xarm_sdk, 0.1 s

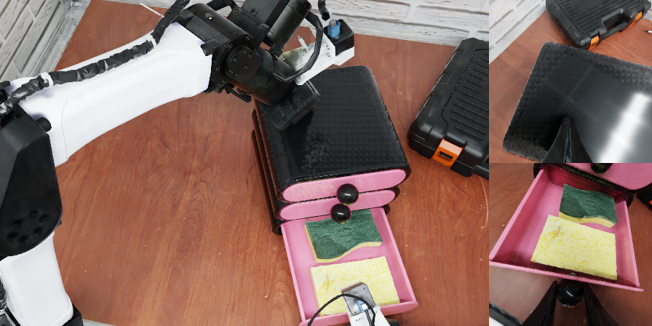R 111 -118 36, 69 22 -69, 49 -84 22, 30. L 368 14 201, 36 -50 -79, -81 -59 1, 0. Camera -101 24 766, 53 9 -84, 18 -98 1
right.set_servo_cartesian([111.1, -117.6, 36.4, 162.1, -43.8, 43.1])
right.set_gripper_position(279)
left.set_servo_cartesian([368.0, 14.2, 200.9, 179.5, -37.8, -53.4])
left.set_gripper_position(0)

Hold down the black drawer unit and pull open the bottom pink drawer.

right.set_servo_cartesian([95.2, -125.6, 35.9, 168.7, -40.5, 35.7])
right.set_gripper_position(183)
left.set_servo_cartesian([365.0, 17.7, 193.2, 179.3, -35.8, -52.8])
